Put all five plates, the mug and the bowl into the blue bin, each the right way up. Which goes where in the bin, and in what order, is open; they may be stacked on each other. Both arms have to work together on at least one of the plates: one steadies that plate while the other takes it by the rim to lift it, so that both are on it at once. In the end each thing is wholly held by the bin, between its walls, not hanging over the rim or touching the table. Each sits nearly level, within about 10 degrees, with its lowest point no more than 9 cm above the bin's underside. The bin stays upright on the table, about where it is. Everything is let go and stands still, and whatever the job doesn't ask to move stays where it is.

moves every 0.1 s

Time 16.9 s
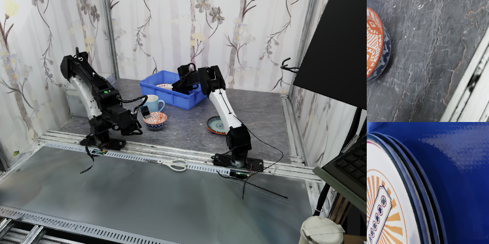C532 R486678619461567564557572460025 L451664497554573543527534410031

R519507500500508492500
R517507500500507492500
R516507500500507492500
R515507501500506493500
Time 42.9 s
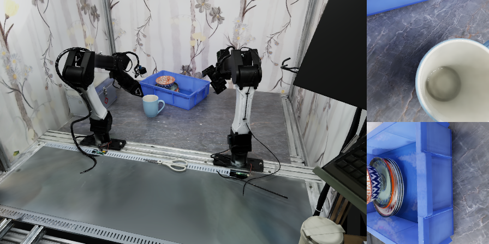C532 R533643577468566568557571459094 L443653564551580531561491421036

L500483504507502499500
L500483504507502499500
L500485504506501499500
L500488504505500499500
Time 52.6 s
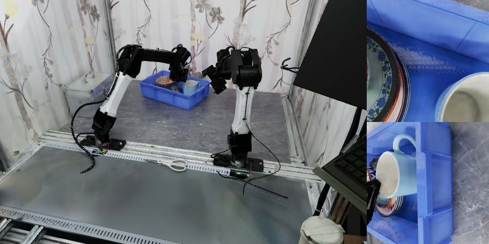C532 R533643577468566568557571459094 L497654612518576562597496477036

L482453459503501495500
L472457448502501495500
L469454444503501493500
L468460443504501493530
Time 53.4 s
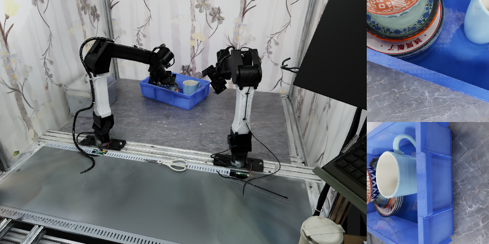C532 R533643577468566568557571459094 L474646580517578561597498476093

L502485492502501494500
L507483498503501494500
L507483498502501494500
L507483498502501494500
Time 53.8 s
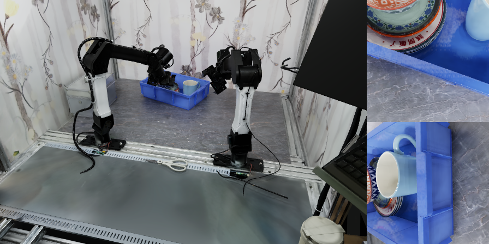C532 R533643577468566568557571459094 L474646579517577561597497477094

L507483498502501495500
L506484498502502495500
L506486499502502496500
L505490500501501497500
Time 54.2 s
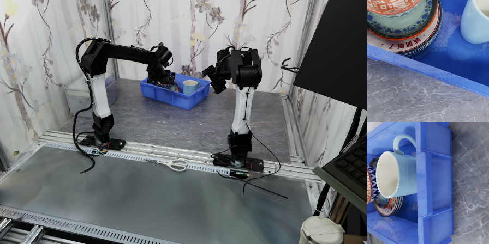C532 R533643577468566568557571459094 L474643578519576562597495476094

L505495501
L504497501
L503499501
hold
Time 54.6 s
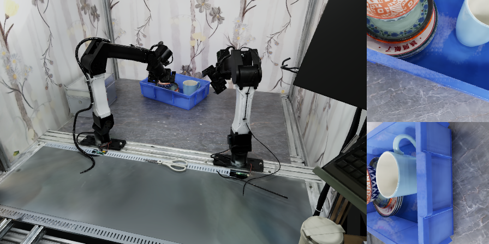C532 R533643577468566568557571459094 L475642579521575563597493476094

hold
hold
L500502500
L500502500
L500502500
L500502500
L499503500
L499503500
L499503500
L499503500
L499503500
L499502500
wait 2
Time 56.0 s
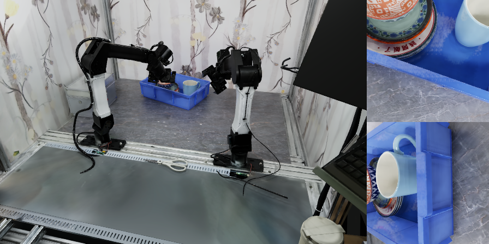C532 R533643577468566568557571459094 L476642579521575562597493476094

hold
hold
hold
hold
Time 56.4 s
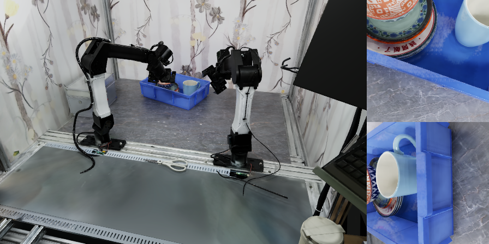C532 R533643577468566568557571459094 L476642579521575562597493476094

hold
hold
hold
hold
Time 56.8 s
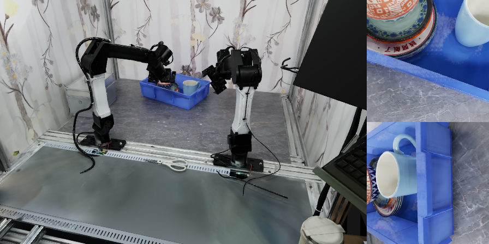C532 R533643577468566568557571459095 L476642579521575562597493476094

hold
hold
hold
hold
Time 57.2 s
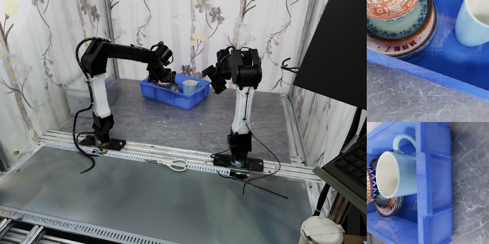C532 R533643577468566568557571459095 L475642579521575562597493476094

done
